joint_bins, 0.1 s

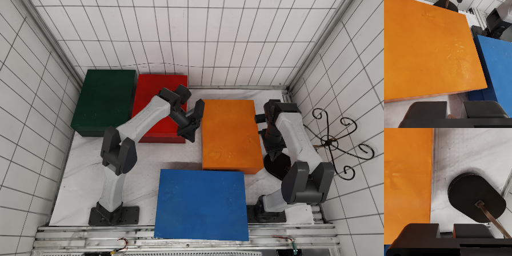R joints -2 90 75 -84 9 -6, 193 -340 146, -16 -14 -98, 10 -99 13, 0. L joints -35 123 112 -72 48 53, 283 -18 135, -36 -65 -67, -92 15 36, 0. Camera -87 -1 959, 46 -2 -89, -1 -100 1

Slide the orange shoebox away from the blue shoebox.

128 128 128 128 128 128 0 128 128 128 128 128 128 0
